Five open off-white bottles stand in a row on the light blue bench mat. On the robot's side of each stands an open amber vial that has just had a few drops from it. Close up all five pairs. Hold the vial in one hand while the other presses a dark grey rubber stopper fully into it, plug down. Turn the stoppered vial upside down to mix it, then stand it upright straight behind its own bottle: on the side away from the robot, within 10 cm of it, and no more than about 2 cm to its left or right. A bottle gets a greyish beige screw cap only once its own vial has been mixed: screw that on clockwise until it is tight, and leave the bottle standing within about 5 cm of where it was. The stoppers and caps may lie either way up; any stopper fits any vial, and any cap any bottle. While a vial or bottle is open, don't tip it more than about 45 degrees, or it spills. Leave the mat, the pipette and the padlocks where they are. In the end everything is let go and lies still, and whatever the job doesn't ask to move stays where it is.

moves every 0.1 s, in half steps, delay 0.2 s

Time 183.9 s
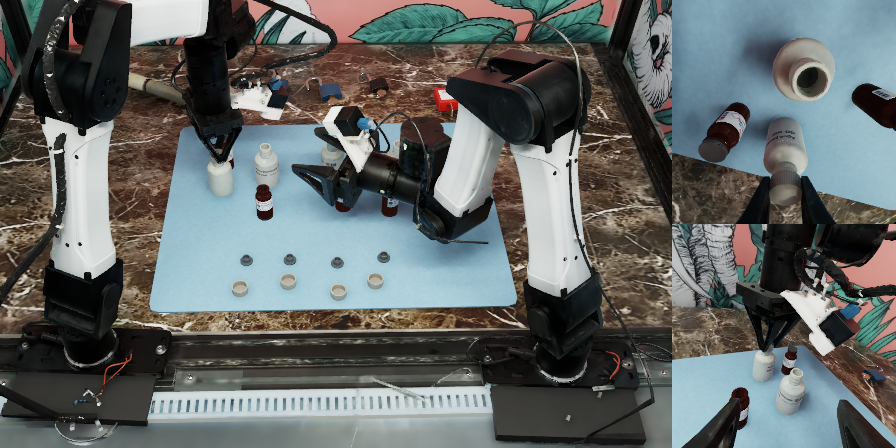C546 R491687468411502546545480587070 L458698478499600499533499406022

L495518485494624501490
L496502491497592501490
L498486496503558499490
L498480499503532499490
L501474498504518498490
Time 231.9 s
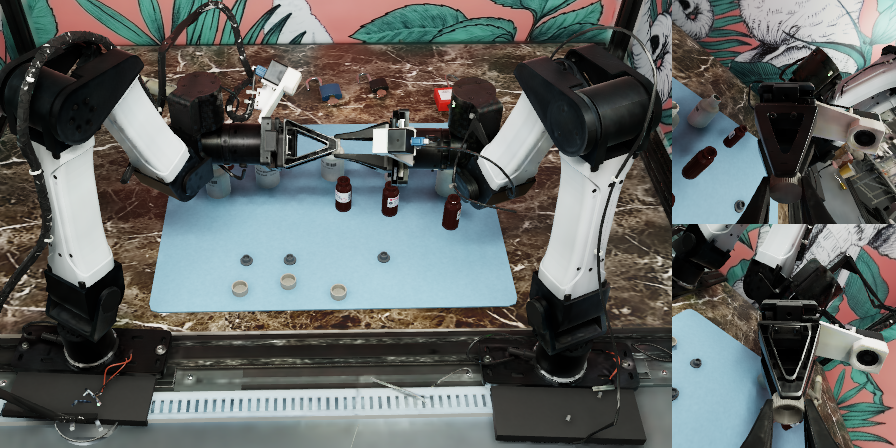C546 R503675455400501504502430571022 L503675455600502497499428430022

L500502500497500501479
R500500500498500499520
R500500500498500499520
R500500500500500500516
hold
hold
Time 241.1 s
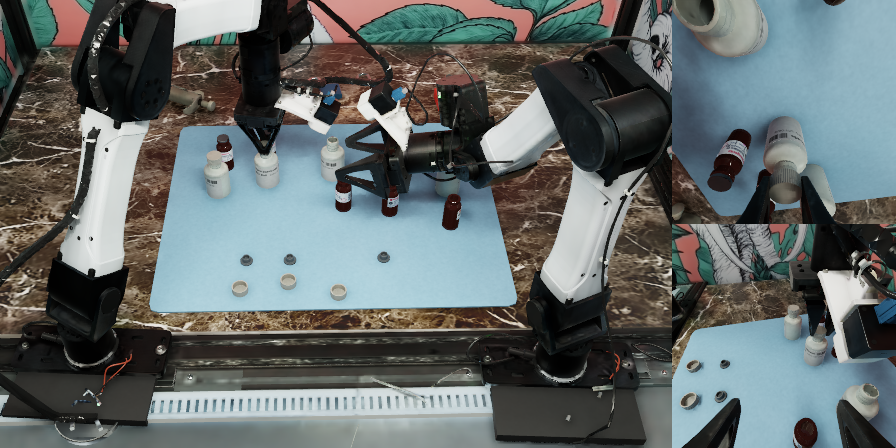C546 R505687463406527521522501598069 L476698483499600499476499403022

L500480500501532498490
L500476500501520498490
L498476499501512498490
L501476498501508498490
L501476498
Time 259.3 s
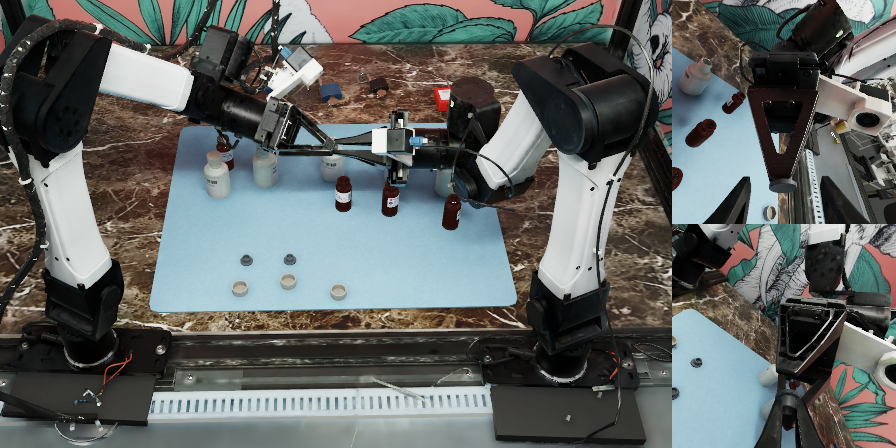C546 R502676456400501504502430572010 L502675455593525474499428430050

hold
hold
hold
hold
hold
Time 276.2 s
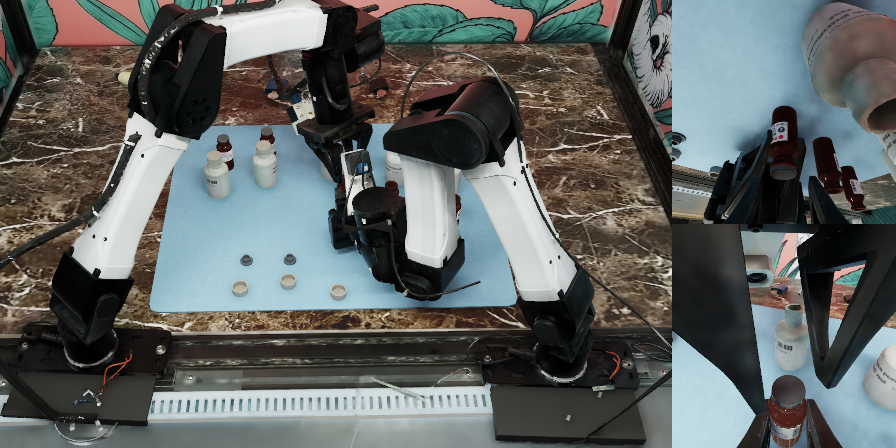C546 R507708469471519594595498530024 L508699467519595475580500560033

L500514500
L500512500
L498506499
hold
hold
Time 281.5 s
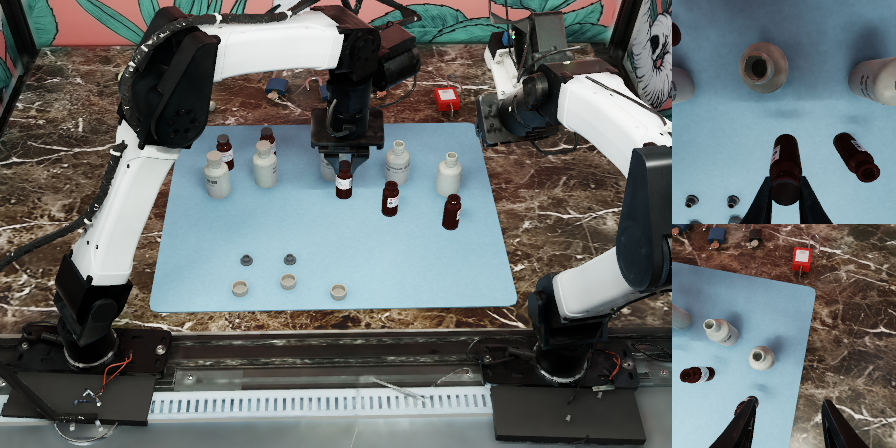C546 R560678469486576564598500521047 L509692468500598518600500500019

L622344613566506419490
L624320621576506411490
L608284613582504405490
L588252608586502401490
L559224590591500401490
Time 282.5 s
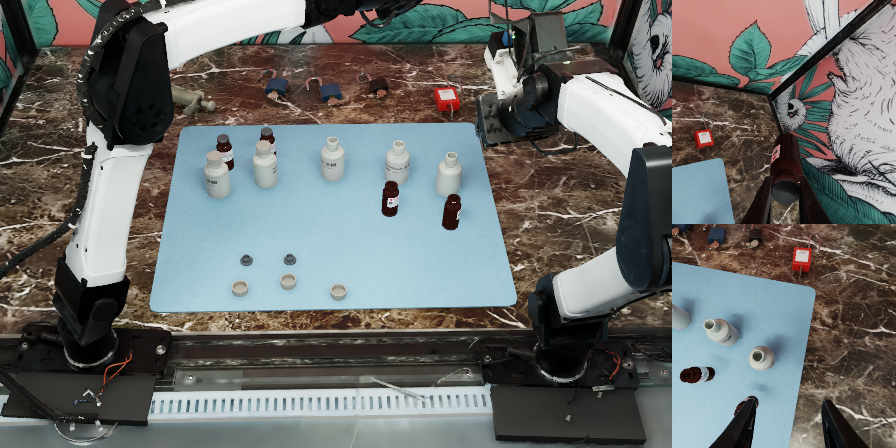C546 R560678469486576564598500521047 L540630498567525570563431464019

L385196439599494404490
L361206417599492404490
L334232392598490406490
L316254372598488408490
L307296356593488412490
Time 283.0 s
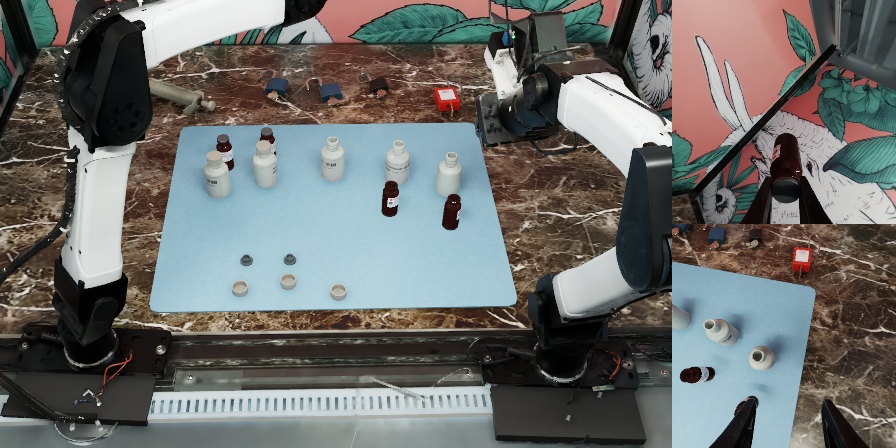C546 R560678469486576564598500521047 L529586495560459569531433433019

L302328349590486417490
L317370356580486430490
L335404365572486439490
L368434388558488454490
L397454409547490463490
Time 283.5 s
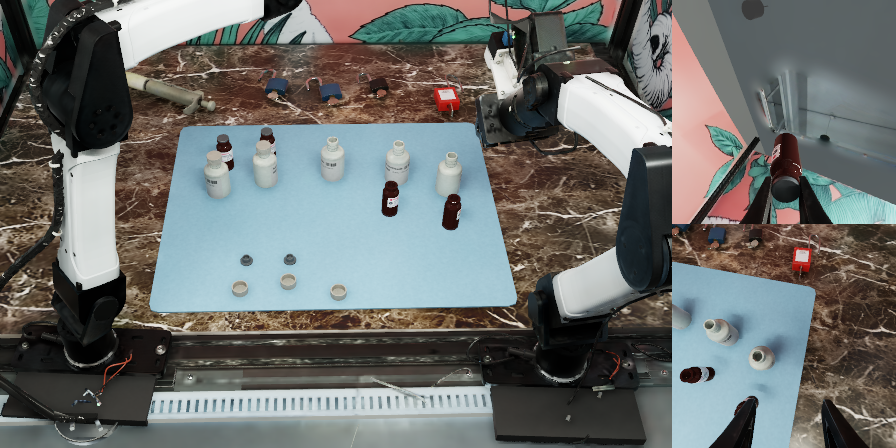C546 R560678469486576564598500521047 L500554476523412541511460409019

L429472433536492478490
L449482449529492485490
L468488465521494492490
L481490474517496496490
L490490479514496500490
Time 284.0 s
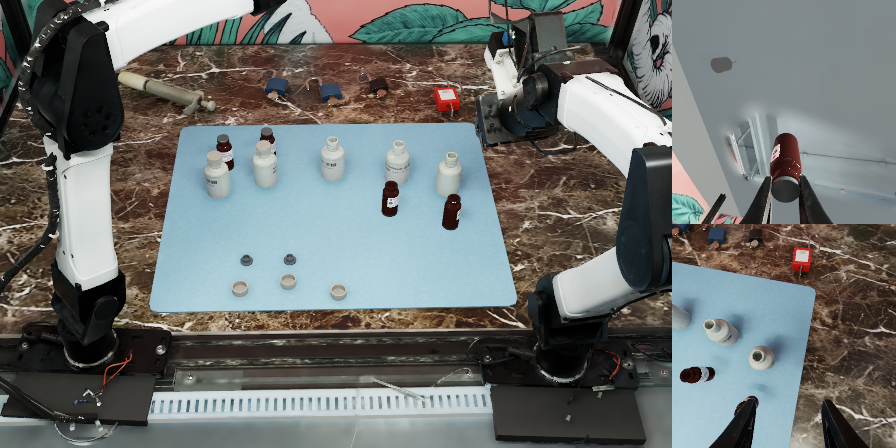C546 R560678469486576564598500521047 L484546463500403522508478403019

L495492482512496503490
L495492485511496502490
L497492486510496504490
L499492487510498504490
L499494490508498503490
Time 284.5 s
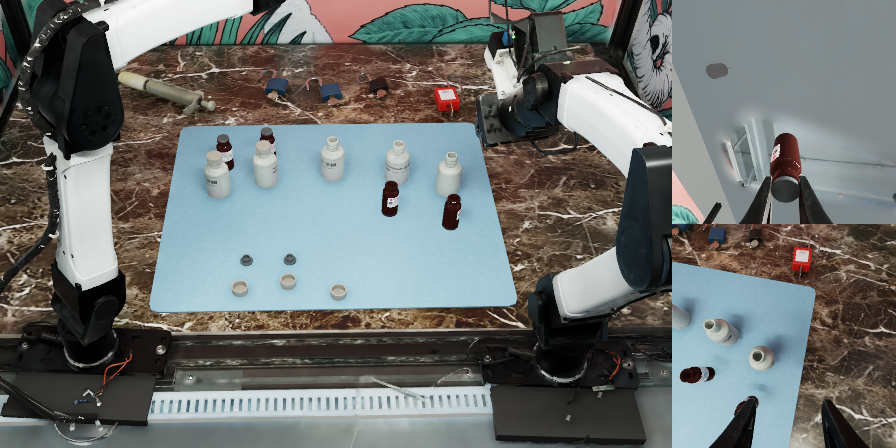C546 R560678469486576564598500521047 L482546462498402519509480402019

L500496493
hold
L503502502
L502502504
L502502504
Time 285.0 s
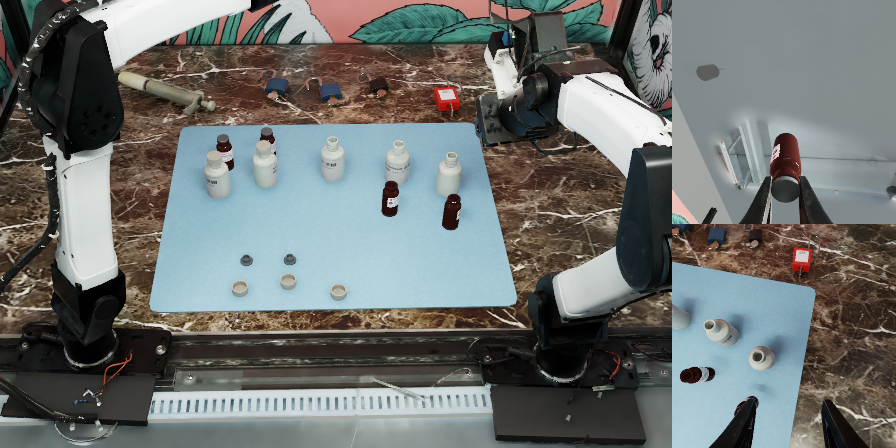C546 R560678469486575564598500521047 L481544460499401515510485402019

L501502506
L502502504
L502502504
L502502504
L502502504
L531514534487500513490
L559526561477498526490
L591542596464494539490
L616558623455492549490
L640584648445490560490
L656604668440490569490
L659630672437490574490
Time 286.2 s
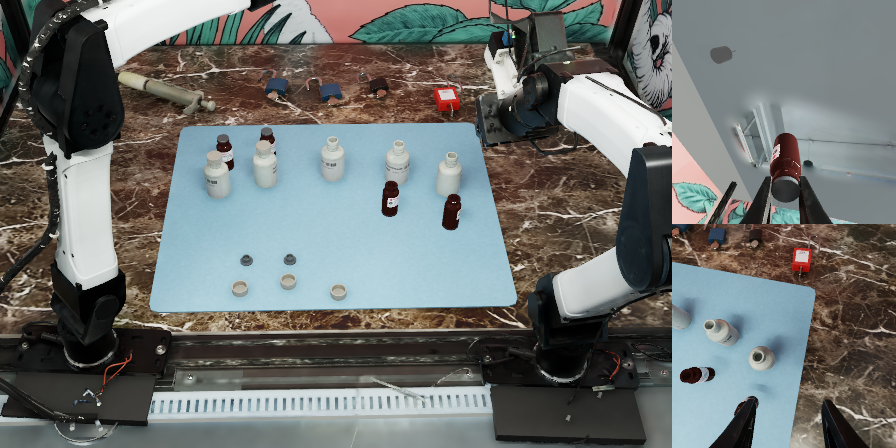C546 R560678469486575564598500521047 L490547469513405527516475405019

L650646666437490574490
L632664650437490574490
L617674636440490573490
L597688620441492574490
L581694608442492572490
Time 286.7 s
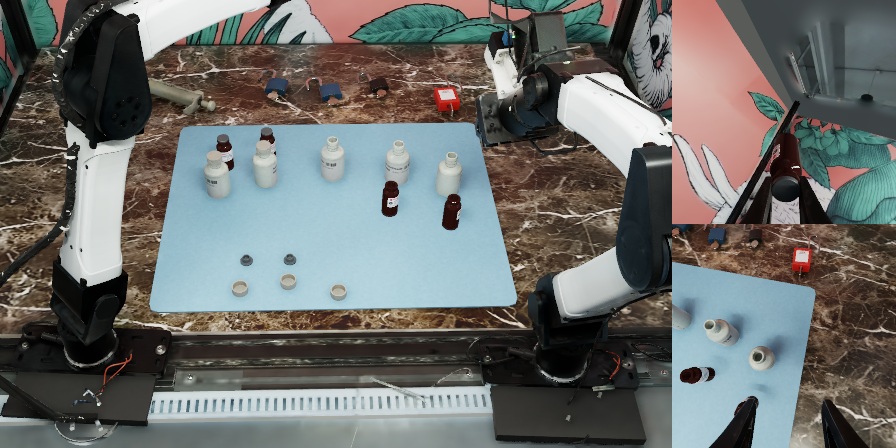C546 R560678469486575564598500521047 L517572499548438562538451422019

L561708591442494572490
L549714576442496572490
L530722554441498571490
L514722542441498571490
L491724518440500573490
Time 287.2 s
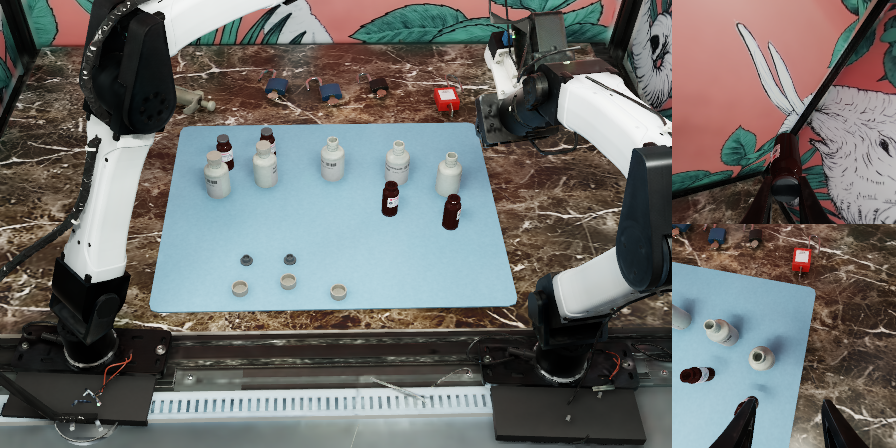C546 R560678469486575564598500521047 L530611517562495578566449445019

L476722504438500572490
L453720480434502574490
L437716465433504576490
L415702439429504575490
L400692422426506576490
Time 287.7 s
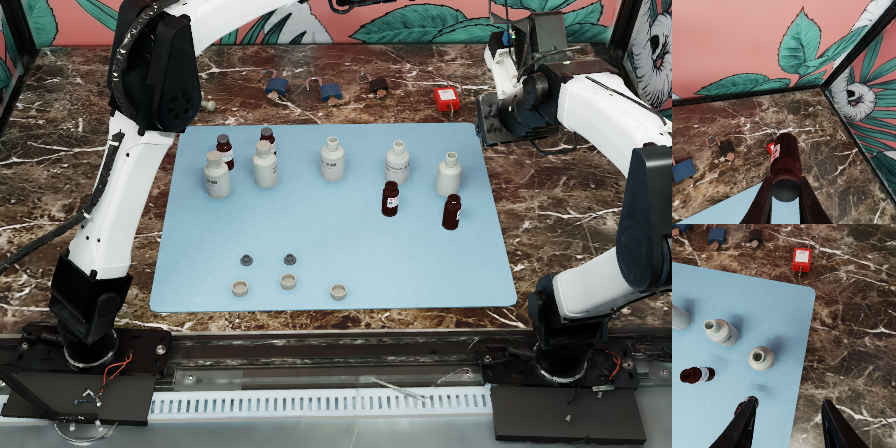C546 R560678469486575564598500521047 L526653518550555567587467463019

L396662413429506571490
L399640410434506567490
L422620429448506552490
L442610449457504541490
L465598473472502530490
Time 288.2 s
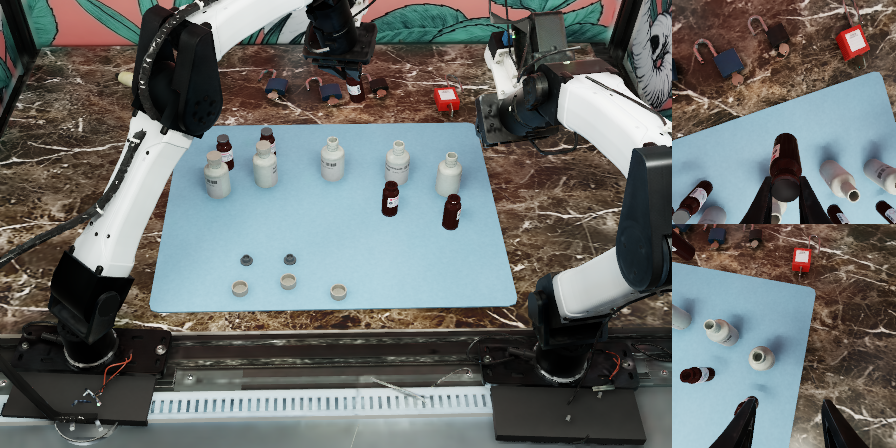C546 R560678469486575564598500521047 L509683504519593531595491469019

L482590491481502519490
L489574498490500512490
L493566500495500508490
L494556501497500508490
L495542504
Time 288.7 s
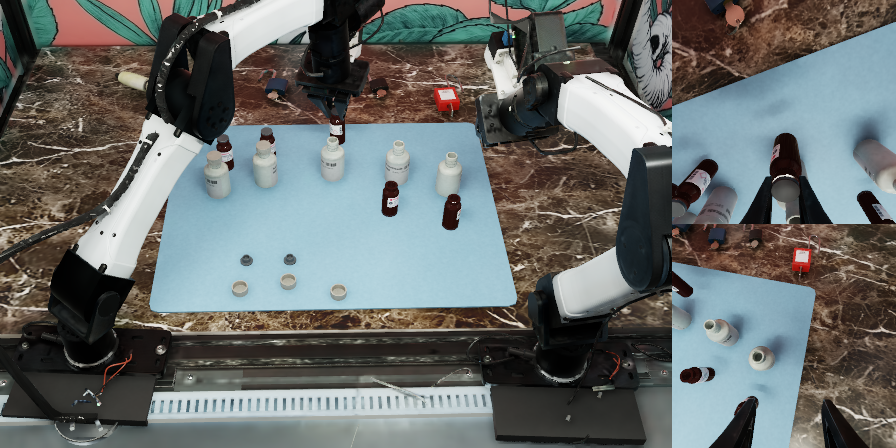C546 R560678469486575564598500521047 L504696499506599515595499468019

L499526509
L497522508
L497522505
L495522504
L495520504
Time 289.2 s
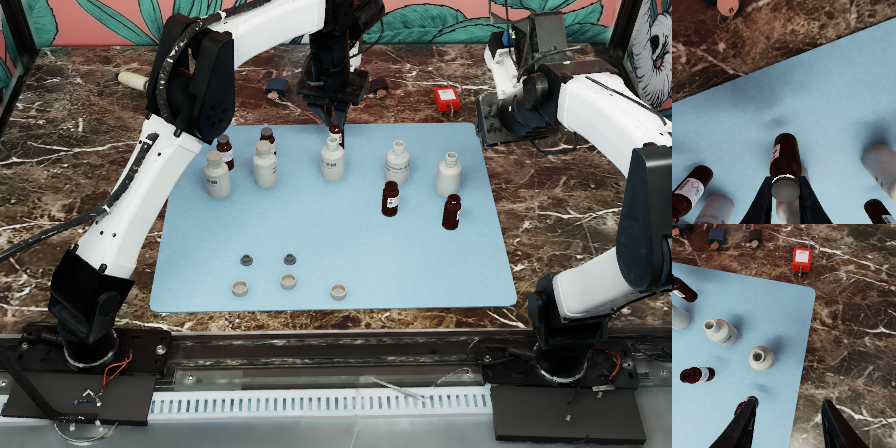C546 R560678469486575564598500521047 L504700499506599515595499468019

L495516504
L496514502
L496512502
L497508501
hold
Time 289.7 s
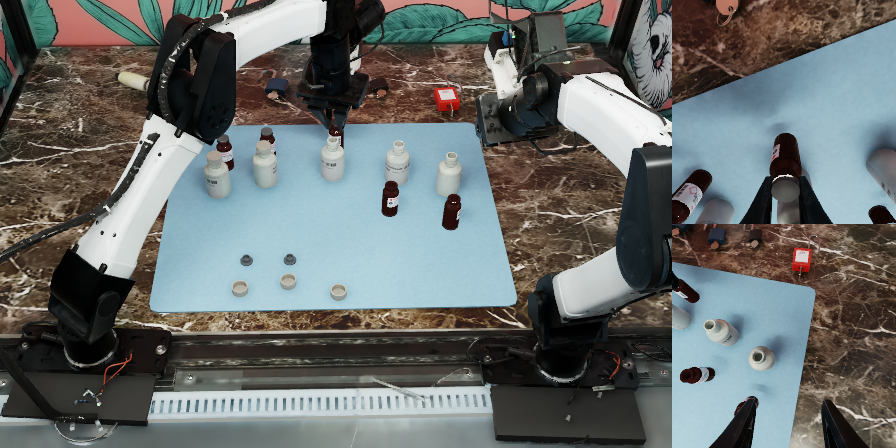C546 R560678469486575564598500521047 L503701499505599515595501468019

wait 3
L499500497
L500504496
L500506496
L499508494
L499508494
L499508494
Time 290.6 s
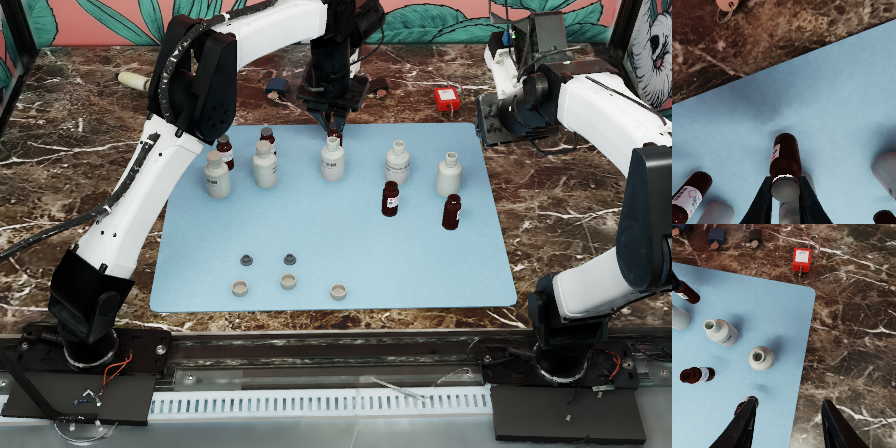C546 R560678469486575564598500521047 L503702499504599515595502468019

L499508494497500501518
L499508494497500501518
L499506494497500501516
hold
hold
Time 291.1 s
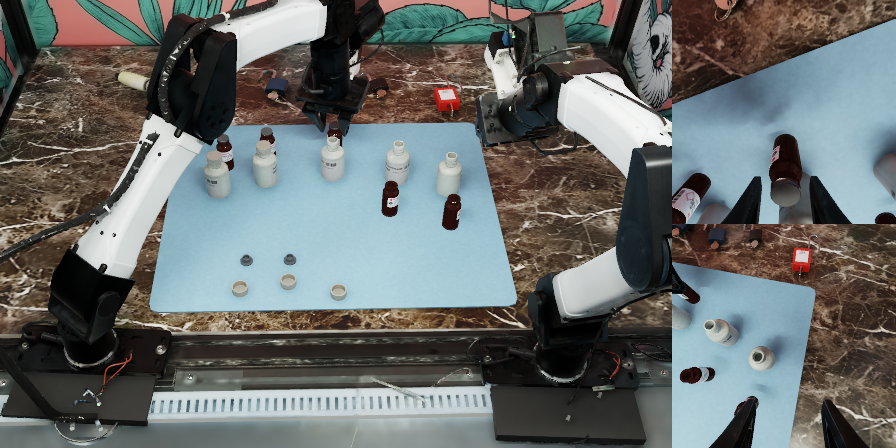C546 R560678469486575564598500521047 L503703499504599515595502468035

hold
L499472497
L499446494
L488414471499498497500
L477398447498496496500
L447416397490494501500
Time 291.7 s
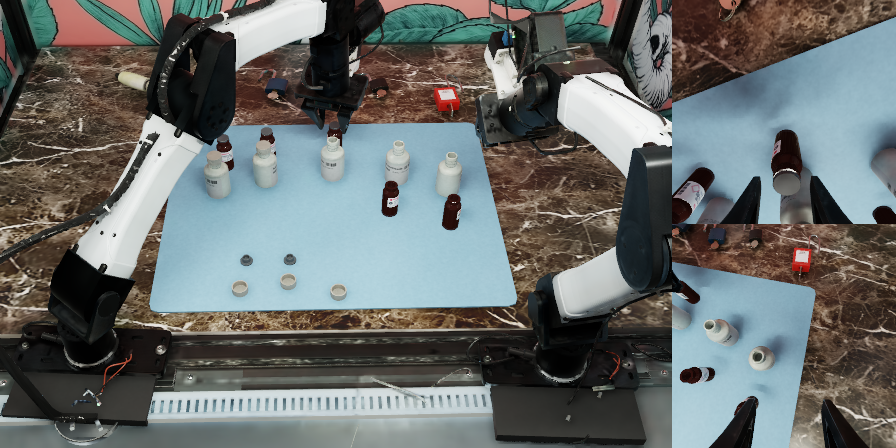C546 R560678469486575564598500521047 L503700499504599516595501468035

L428418367488490500500
L426432351490488496500
L441448358495488492500
L448466365496488491500
L449478368495488492500
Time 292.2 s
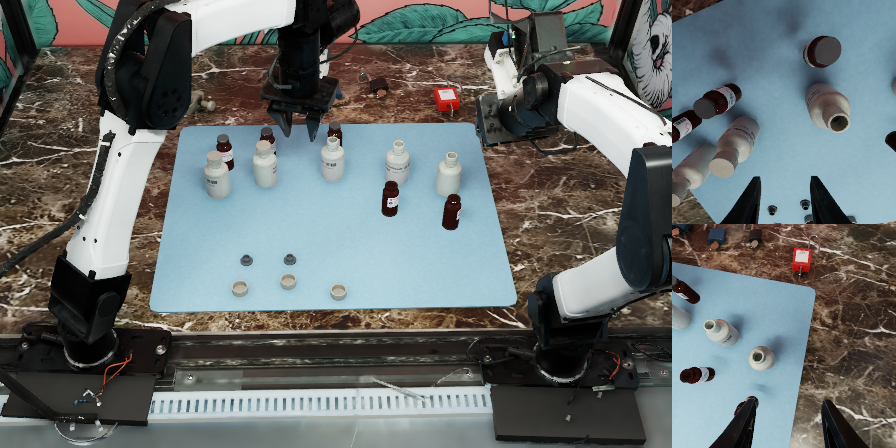C546 R560678469486575564598500521047 L488690478498600507596504472036

L459492382500486488500
L470504391503486483500
L475544406502486485500
L476576418498486489500
L477590438492486497500
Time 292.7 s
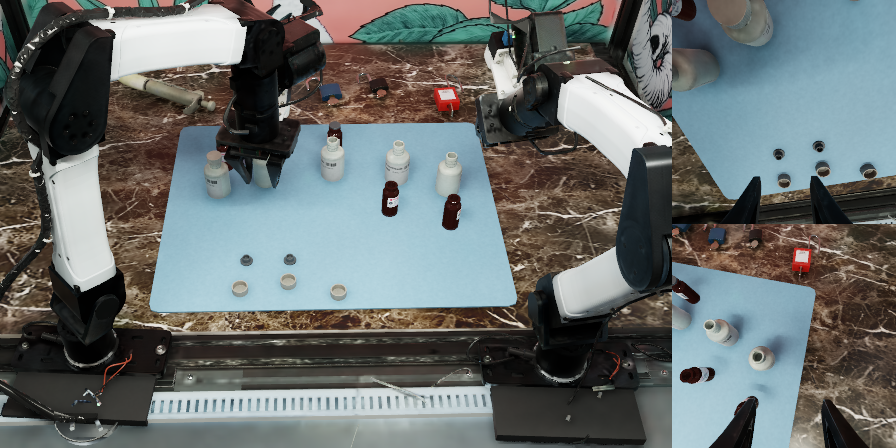C546 R560678469486575564598500521047 L477690454498600504597503476035

L482584453493490500500
L500556478498492496500
L510540492502496494500
L516520501503496492500
L513510499
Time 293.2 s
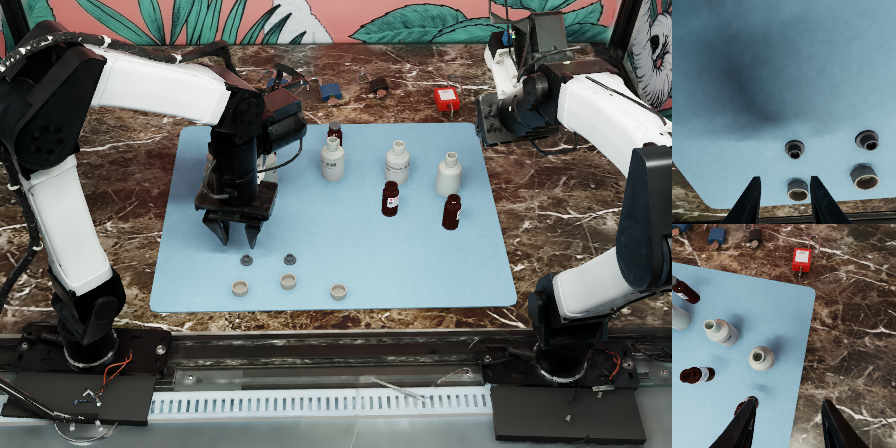C546 R560678469486575564598500521047 L468707440496600499598504482036

L509506494
L505504492
L502504489
L500504488
L499504490
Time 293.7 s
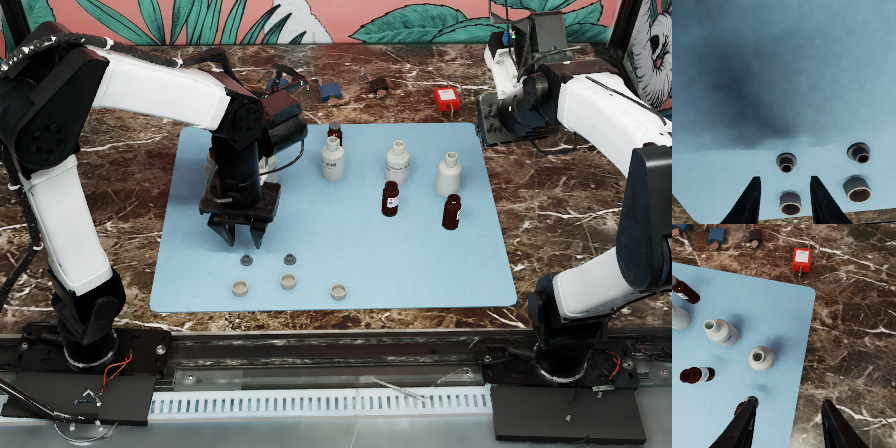C546 R560678469486575564598500521047 L470709441499600501599501483036

L500502493
L499502494
hold
hold
hold
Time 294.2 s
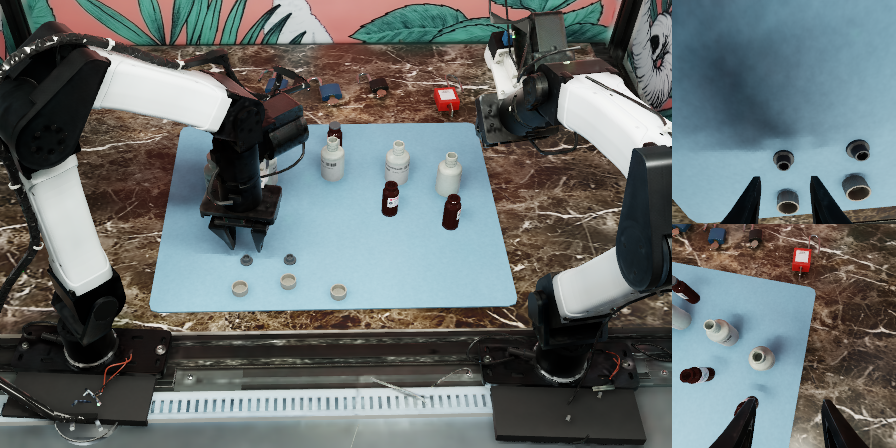C546 R560678469486575564598500521047 L471709440499600500599501484036

hold
L497512498
L497526498
L498532499
L505530503
L509516508
L511506509503500495500
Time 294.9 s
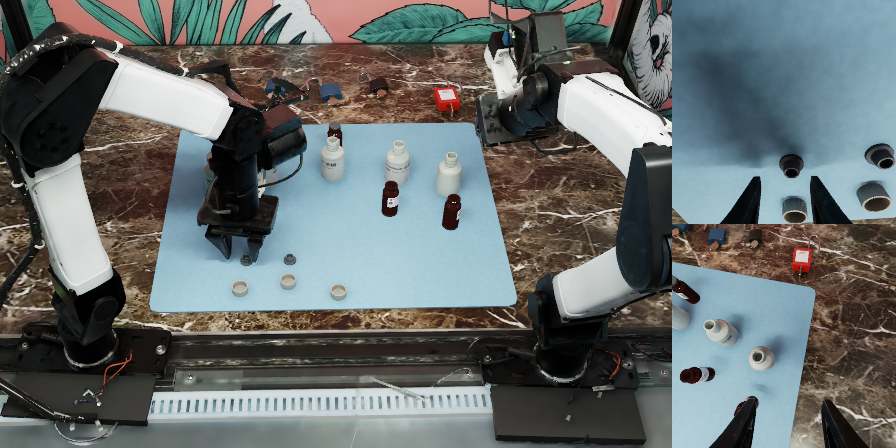C546 R560678469486575564598500521047 L469713438497600498599503484036

L511500509
L507500507
L507500507
L506498509
L506498506
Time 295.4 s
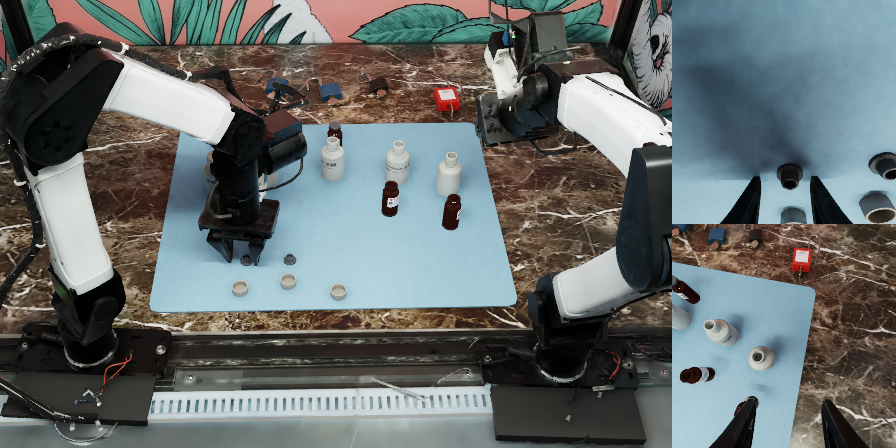C546 R560678469486575564598500521047 L469714438497600498599502484036

L504498505
L504498505
L502498504
L502498504
L502498504
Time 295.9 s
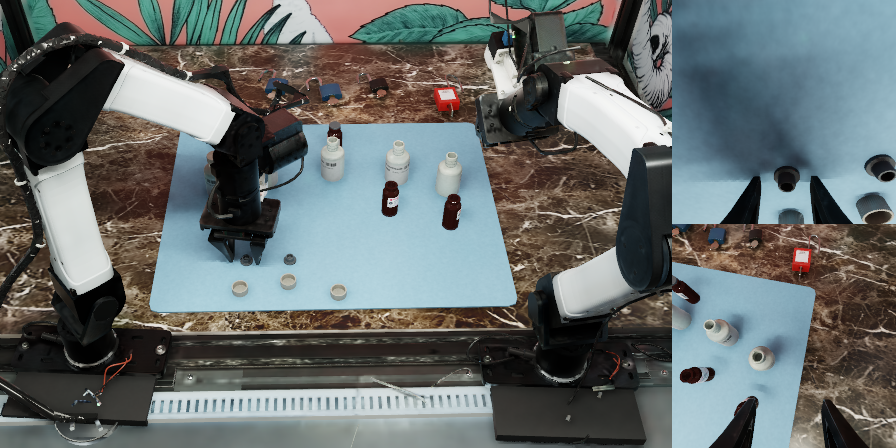C546 R560678469486575564598500521047 L470715439498600499599501484036

hold
hold
L503498502
L503498502
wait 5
R465484504515478507500 L500500500500500500464
R429468507532454513500 L500500500500500500464
R396462496548424514500 L516472501500500488485
R376460486560404510500 L534444503500500478491
R366458476571392504519 L548420514506500449491
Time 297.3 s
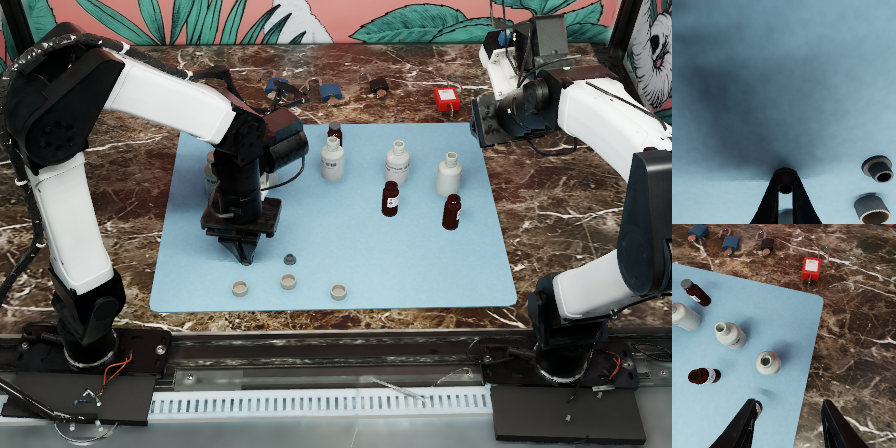C546 R557677470478571567595501530047 L470714439499600499599501484010

R362454474580388501519 L553404522509500425491
R363450470590388500517 L549404527514500407491
R363446465596390502507 L551412528517504399491
R369456460599394504500 L554416527523514396491
R374462453599398504500 L562406532534520391491
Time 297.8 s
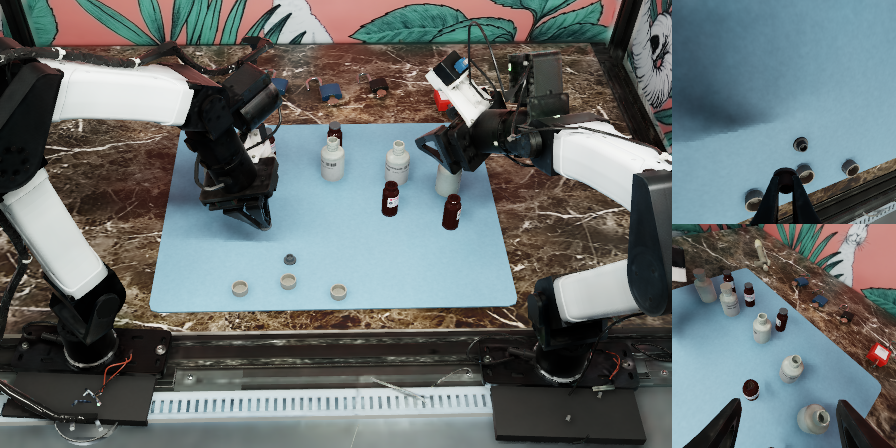C546 R535676466436545562562482577070 L477700444535594505593466486010

R385478458593408502500 L561398534546528394491
R393486463588418504500 L557390534555534395491
R400490467568436505500 L553390529563540405491
R403486467551450506500 L546388524570542412491
R421470476536466506500 L543392515573544423491
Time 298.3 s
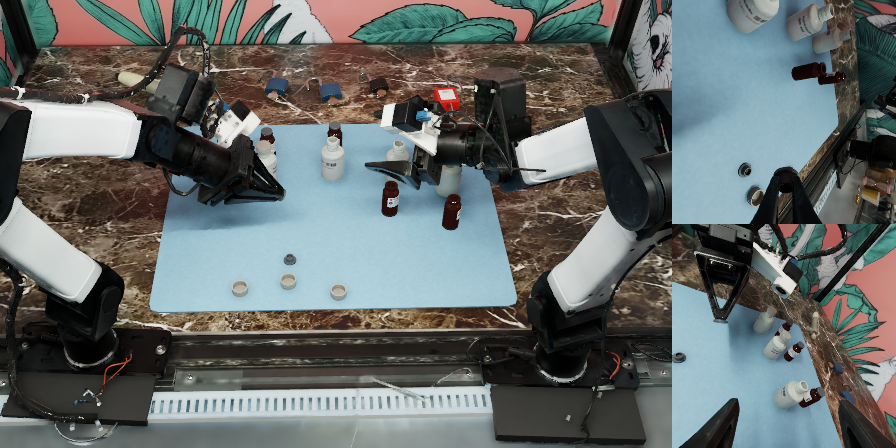C546 R514678461408523532515445582072 L483690450580558513560424475010

R442464491526480507500 L536398511574544431491
R468470499517490506479 L531410510569538440491
R481484500510494504479 L527422510562532447491
R488490500503496502488 L538442500546528458491
R488492500 L550456492530526467491
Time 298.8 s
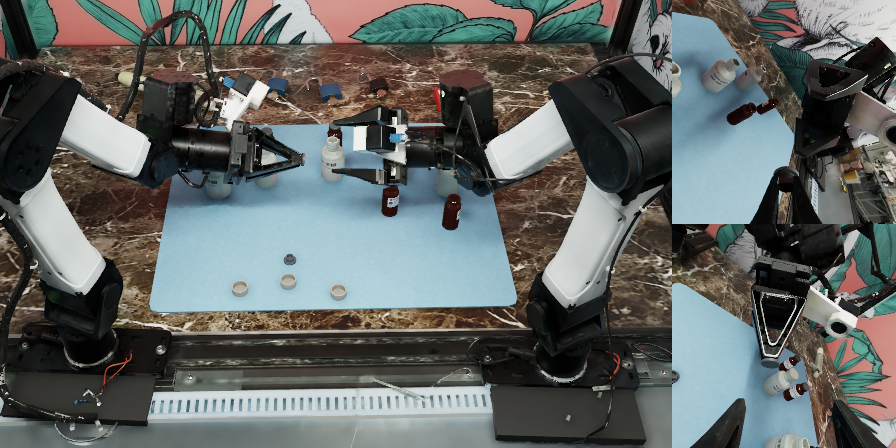C546 R502677457403517519503431573057 L491681456598519507520420444010

R489492498 L549456486525520476491
R489492498 L545452488522514481491
R491494499 L524452492521506485491
R496498500 L512462496517502487491
L503472499513500491491
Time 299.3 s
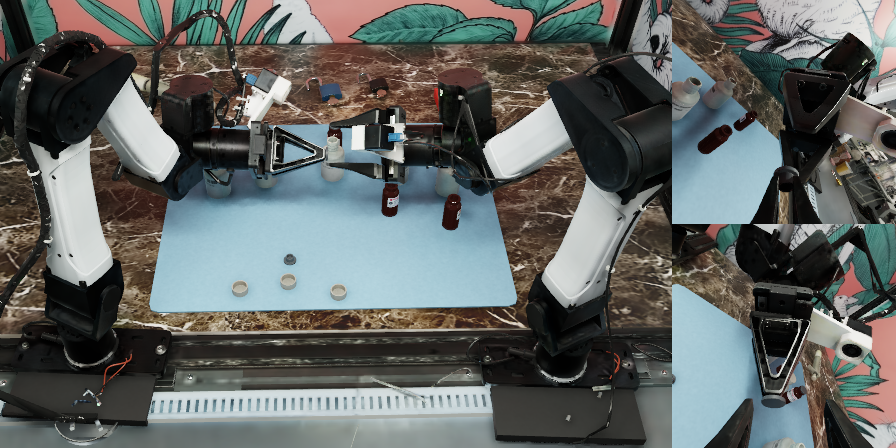C546 R501676457403516519502430572051 L499679456600506497503423436010

L503476499513500491491
L503478499511500493491
L503478499511500493491
L503482499510500495491
L503486499508500495491
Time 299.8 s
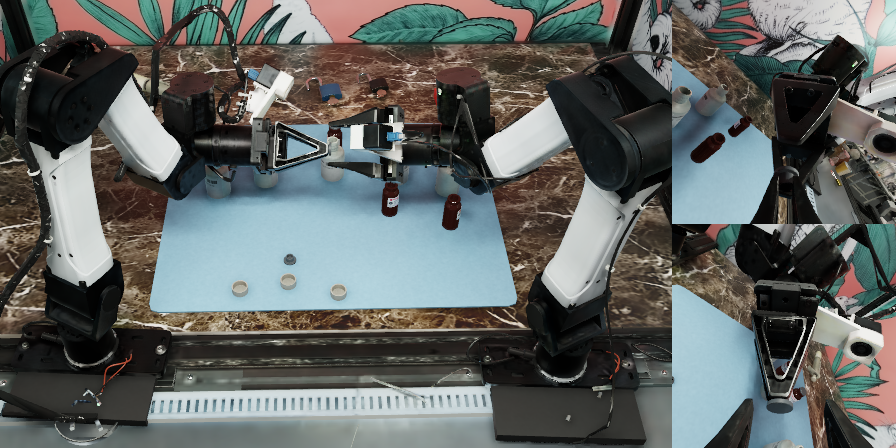C546 R501676458403516518502430572051 L500677456600504496500425434010

L500490500505498496491
L500492500
hold
hold
hold
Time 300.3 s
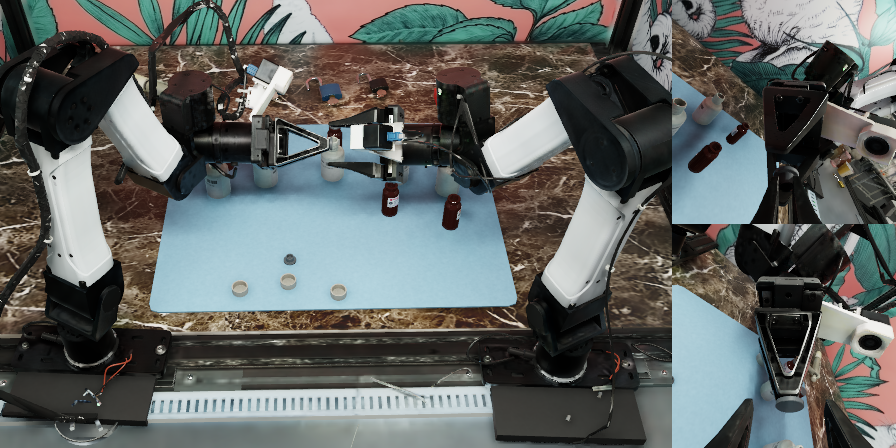C546 R501676458403516518502430572051 L500675456600501497499428431010

hold
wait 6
R500500500500500500460
R500500500500500500460
R500500500500500500469
R500500500500500500484
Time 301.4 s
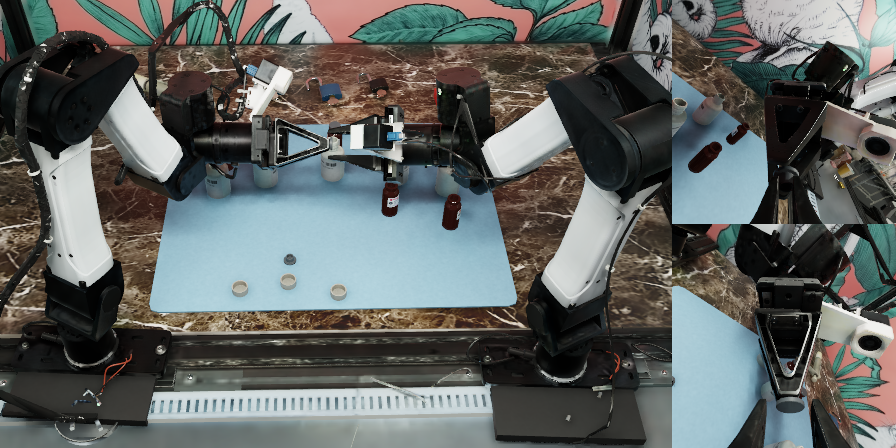C546 R501676457403516518502430572025 L500675456600501497499427431010

R500500500500500500484
R500500500500500500484
L500500500502500501531
L500500500502500501531
L500500500502500501523
hold
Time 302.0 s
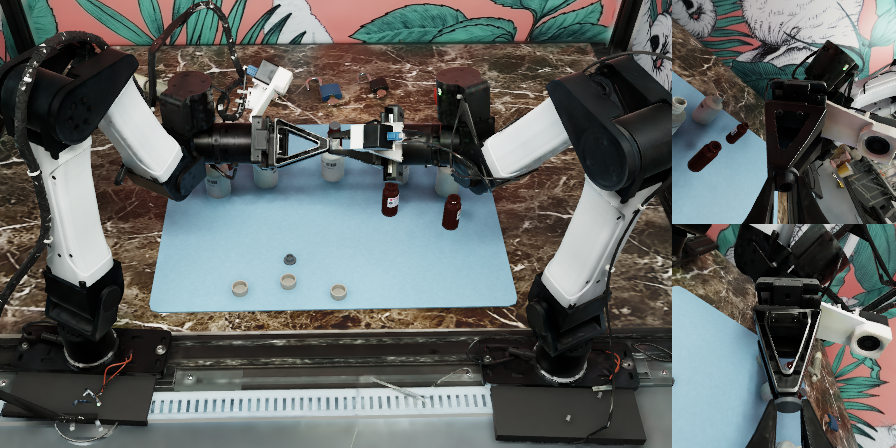C546 R501676457403516518502430572017 L500675456600501497499427431027

hold
hold
R526504500491504499490
R552510500482508495490
R556516502446522492490 L507510526510468504500
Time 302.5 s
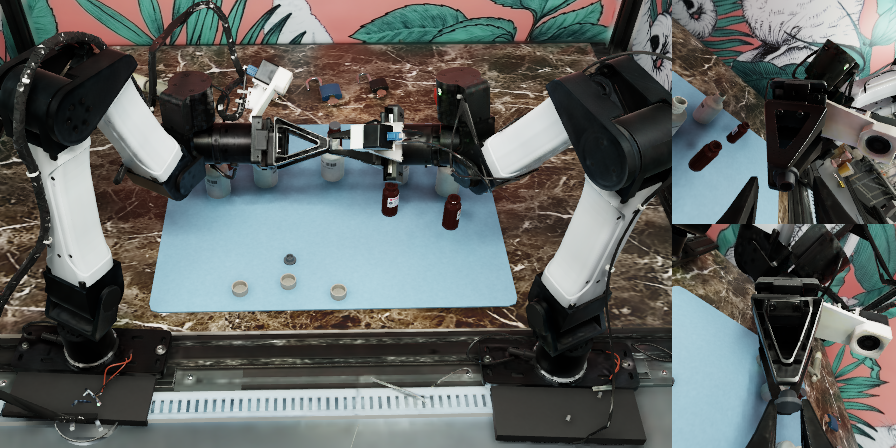C546 R501676457403515518502431572017 L500675456600502497499428431039

R551524502414536486490 L515518552519436507500
R539540499383544483490 L520534546528420515500
R537548509366554479490 L520542543535416520500
R539554513360562475490 L516548538541414528506
R542560508357568471490 L513546539545414533506
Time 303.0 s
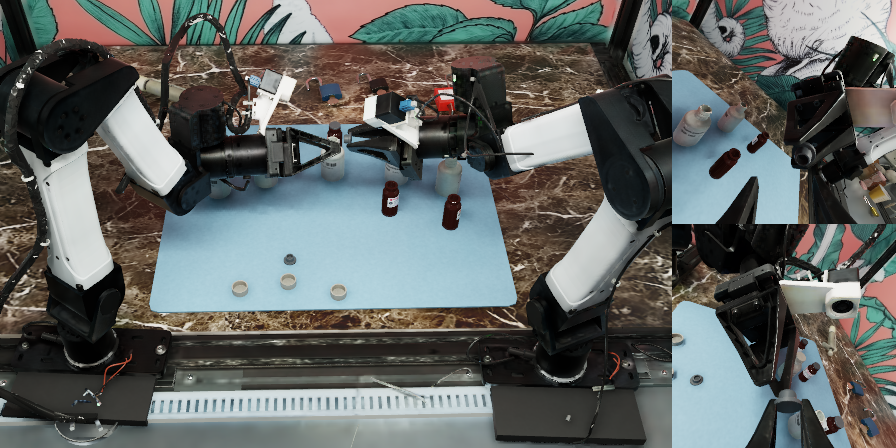C546 R508675459407527524512460591017 L504679457598507519519434427039

R545562500359576468490 L514542535546418539506
R547566497362580464490 L510548533546420543500
R549572491366586460490 L515546529548422547500
R554570487371590456490 L524536529551424547500
R557564484382594451490 L532526532548438540500
